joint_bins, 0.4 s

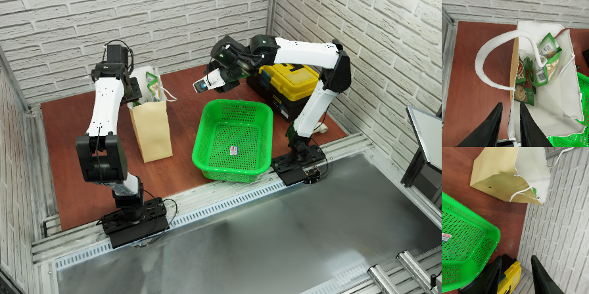R joints 71 72 80 -58 36 -54, 199 -48 317, 72 32 -62, 58 20 79, 44. L joints -20 62 73 -63 -4 -16, 261 220 278, 60 -14 -79, -9 -99 10, 26. Camera -738 326 1025, 64 -28 -71, -40 -92 0

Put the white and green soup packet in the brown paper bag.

128 128 128 128 128 128 129 118 113 155 100 117 121 103
